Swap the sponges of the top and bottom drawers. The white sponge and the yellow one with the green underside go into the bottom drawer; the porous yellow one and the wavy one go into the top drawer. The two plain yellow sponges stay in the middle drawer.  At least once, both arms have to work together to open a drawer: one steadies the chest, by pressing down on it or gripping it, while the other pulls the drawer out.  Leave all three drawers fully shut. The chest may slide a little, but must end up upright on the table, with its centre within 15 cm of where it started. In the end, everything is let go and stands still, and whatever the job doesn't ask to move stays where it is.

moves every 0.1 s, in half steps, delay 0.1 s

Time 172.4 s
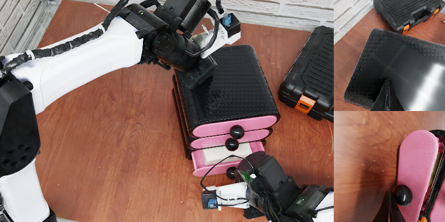C558 R539689324478579557484440578000 L522645366555578528545500411000

R469466580529496513500 L495522495495500507500
R473468557524496512500 L495522495495500507500
R478468536520496511500 L495522495495500507500
R482476527516496509500 L495522495495500507500
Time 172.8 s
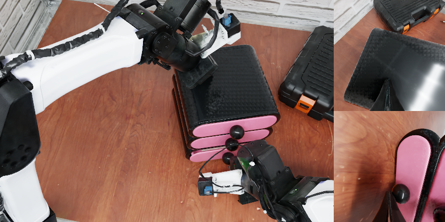C558 R537687331475575562485434574000 L522645366555578528545500411000

R486480525514498508500 L495522495495500507500
R488482522511498506500 L495522495495500507500
R493482495511500506500 L495522495495500507500
R499478472509500505500 L495522495495500507500
